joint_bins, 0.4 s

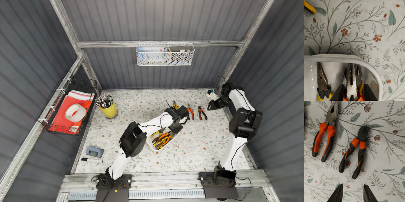R joints -16 125 111 -71 -18 -33, 441 -371 110, 16 28 -95, 34 -92 -21, 28. L joints -53 125 107 -57 -1 -3, 293 -83 86, 16 -20 -97, -77 -64 0, 26. Camera -89 76 884, 62 -1 -78, -2 -100 -1

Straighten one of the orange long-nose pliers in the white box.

128 128 128 128 128 128 81 128 131 123 136 129 128 78
